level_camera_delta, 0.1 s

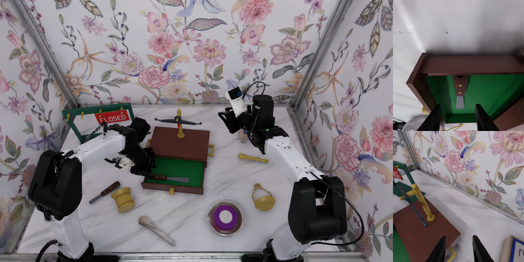R 102 612 601, -58 36 73, 79 0 62, 32. L -174 795 461, 31 95 -1, 8 -2 100, 41. Camera 865, 0 77 64, 100 0 0

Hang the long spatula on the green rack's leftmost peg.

R500500500500500500501 L506517501501500500501
